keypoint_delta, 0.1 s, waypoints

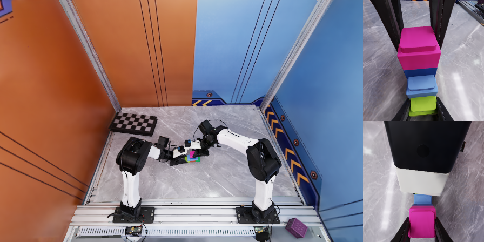R 66 823 426, -54 84 -8, -9 4 99, 31. L 15 887 421, 90 44 -4, -2 -3 -100, 32. Camera 900, -1 77 64, 100 1 0

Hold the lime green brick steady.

R503510498505503507507504484 L501500500499501512499499486
